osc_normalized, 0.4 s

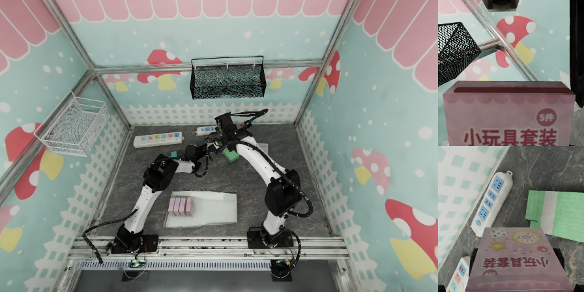R 425 -135 236, 69 2 -72, -61 -52 -60, 85. L 454 -125 192, 31 -86 40, -58 -51 -63, 65. Camera -152 -93 922, 60 0 -80, -3 -100 -2

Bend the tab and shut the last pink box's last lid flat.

[-0.002, 0.004, 0.002, 0.003, 0.003, 0.000, -0.84, -0.013, -0.016, 0.000, 0.007, -0.002, -0.002, -0.30]
